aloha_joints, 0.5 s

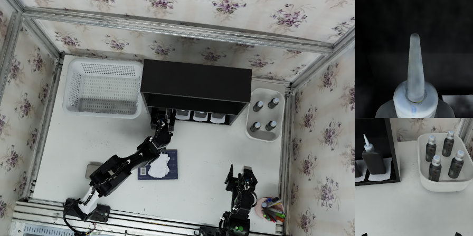R joints -2 44 30 -12 0 0, 295 -307 195, 91 -1 -42, -1 -100 0, 71. L joints -38 128 68 44 -41 -12, 502 53 89, 98 8 -20, 9 -100 2, 53. Camera 157 -62 1481, 22 4 -97, 20 -98 1
[-0.670, 2.236, 1.194, 0.774, -0.721, -0.209, 0.56, -0.027, 0.762, 0.516, -0.207, 0.006, 0.001, 0.74]

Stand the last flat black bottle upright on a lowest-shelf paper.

[-0.660, 2.254, 1.220, 0.746, -0.707, -0.199, 0.51, -0.027, 0.762, 0.516, -0.207, 0.006, 0.001, 0.74]
